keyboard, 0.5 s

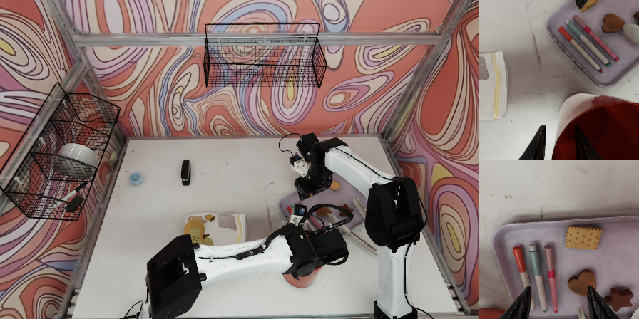R 229 813 515, -2 100 5, 89 -1 46, 56. L 136 751 312, 4 84 55, 98 6 -17, 30. Camera 890, -1 77 64, 100 1 0

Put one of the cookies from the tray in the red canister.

R> d58 f6 w39 i6 e19 j1 L> x1
